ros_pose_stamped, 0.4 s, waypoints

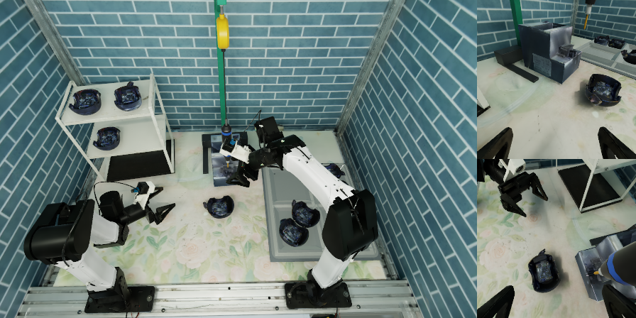R 336 -43 232, 14 73 -66, 98 -18 1, 91. L 313 200 98, 60 -78 -21, -78 -62 7, 89. Camera -148 -47 896, 62 -2 -78, -2 -100 1
right_pose: {position: {x: 0.3365, y: -0.0429, z: 0.2316}, orientation: {x: -0.700, y: -0.584, z: -0.318, w: 0.259}}
right_gripper: {position: 0.0909}
left_pose: {position: {x: 0.3126, y: 0.1996, z: 0.0981}, orientation: {x: 0.708, y: -0.319, z: 0.556, w: 0.297}}
left_gripper: {position: 0.0893}

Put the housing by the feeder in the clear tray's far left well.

right_pose: {position: {x: 0.2842, y: -0.0290, z: 0.1598}, orientation: {x: -0.705, y: -0.682, z: -0.135, w: 0.141}}
right_gripper: {position: 0.0919}
left_pose: {position: {x: 0.3404, y: 0.3001, z: 0.1572}, orientation: {x: 0.746, y: -0.183, z: 0.621, w: 0.157}}
left_gripper: {position: 0.0901}
